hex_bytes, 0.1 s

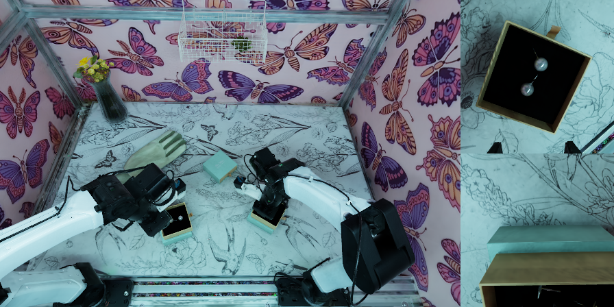R 125 777 320, -8 100 4, 52 1 85, 21. L -176 720 263, 17 97 17, 69 1 -72, 44. Camera 851, 2 83 56, 100 -3 0

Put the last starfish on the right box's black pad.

8057E57608047F1811C497F87D17F27C87F580386F
